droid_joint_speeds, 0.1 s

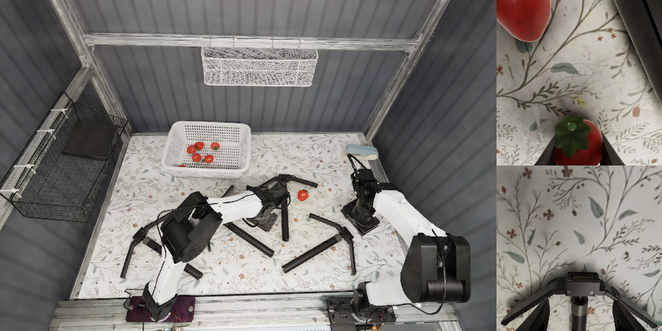R joints -1 84 55 -56 9 60, 253 -330 85, 7 -15 -99, -88 -48 1, 58. L joints -50 119 81 -40 -7 -17, 290 -8 20, 22 -7 -97, -54 -84 -6, 34. Camera -122 60 912, 60 -2 -80, 0 -100 2

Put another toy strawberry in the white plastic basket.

[0.00, 0.00, 0.00, 0.00, 0.00, 0.00, 0.37, 0.18, -0.24, 0.54, -0.67, -0.13, 0.31, 0.69]
